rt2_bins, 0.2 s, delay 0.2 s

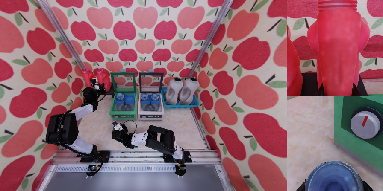R 205 169 60, 68 56 -47, 64 -77 1, 66. L 521 327 264, 100 -4 -2, -4 -100 0, 31. Camera -52 -55 797, 64 0 -77, 0 -100 0

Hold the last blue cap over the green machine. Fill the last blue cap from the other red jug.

0 127 123 142 117 131 128 189 127 126 148 133 126 125 255
